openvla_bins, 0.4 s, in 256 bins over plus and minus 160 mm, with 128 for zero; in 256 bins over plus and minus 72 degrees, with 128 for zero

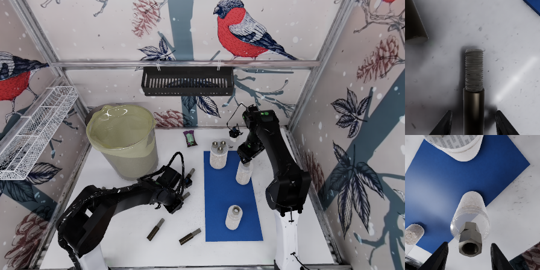R 191 98 878, -5 63 78, 76 -48 44, 51. L -116 299 910, 24 48 84, 65 57 -51, 50. Camera 894, 0 -67 -75

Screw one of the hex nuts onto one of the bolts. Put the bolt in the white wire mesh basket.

128 128 128 128 128 128 136 127 128 127 128 128 128 129
